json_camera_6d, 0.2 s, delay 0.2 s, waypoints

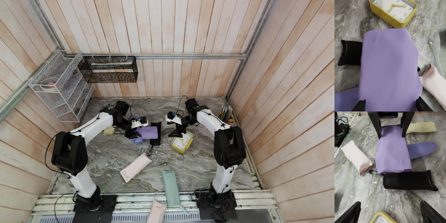R 14 103 853, -82 42 40, -6 -74 67, 83. L -158 127 870, 62 47 63, 10 74 -66, 57. Camera 880, 0 -64 -77
{"right": {"position": [0.014, 0.103, 0.853], "rotation": [-0.575, -0.523, -0.629, -0.055, -0.743, 0.667], "gripper": 0.083}, "left": {"position": [-0.158, 0.127, 0.870], "rotation": [0.782, -0.471, -0.409, 0.102, 0.744, -0.661], "gripper": 0.057}}

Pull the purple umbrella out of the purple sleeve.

{"right": {"position": [-0.013, 0.110, 0.849], "rotation": [-0.562, -0.527, -0.638, -0.015, -0.765, 0.644], "gripper": 0.082}, "left": {"position": [-0.154, 0.115, 0.852], "rotation": [0.741, -0.444, -0.505, 0.019, 0.764, -0.644], "gripper": 0.054}}
